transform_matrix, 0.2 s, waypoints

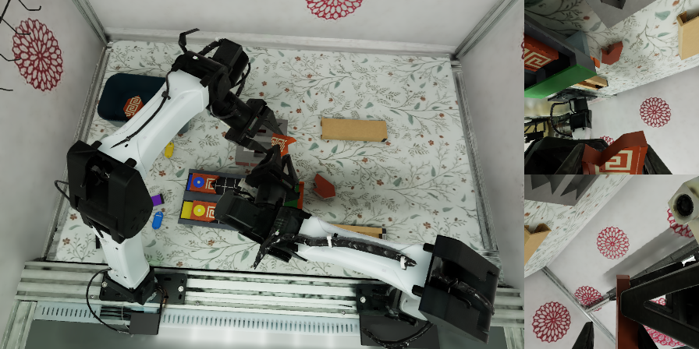R 285 0 197, 96 -17 -21, 27 72 64, 32. L 320 21 191, -24 -72 -65, 85 -48 23, 45. Camera 25 37 800, 34 0 -94, 5 -100 2
right matrix: -0.041 0.267 0.963 0.285 0.674 0.718 -0.170 0.000 -0.737 0.642 -0.209 0.197; gripper: 0.032
left matrix: 0.476 0.846 -0.239 0.320 0.496 -0.483 -0.721 0.021 -0.726 0.225 -0.650 0.191; gripper: 0.045

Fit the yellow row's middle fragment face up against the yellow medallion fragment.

right matrix: -0.032 0.260 0.965 0.254 0.675 0.718 -0.171 0.006 -0.737 0.646 -0.198 0.205; gripper: 0.033
left matrix: 0.459 0.851 -0.255 0.321 0.499 -0.485 -0.718 0.020 -0.735 0.202 -0.647 0.186; gripper: 0.030
